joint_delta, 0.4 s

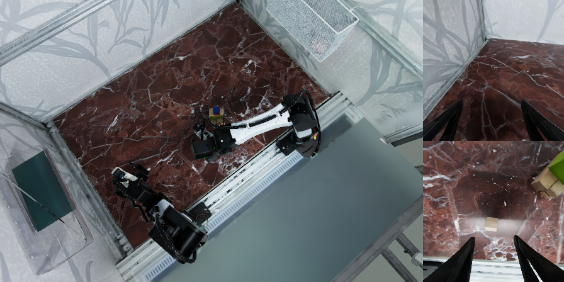R joints 68 111 85 -57 11 63, 178 48 76, 23 5 -97, 8 -100 -3, 61. L joints 17 77 7 47 0 0, 312 395 70, 88 26 -40, 29 -96 0, 92. Camera -10 188 1064, 21 -16 -96, -60 -80 0

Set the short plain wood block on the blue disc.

R514519487532520561501
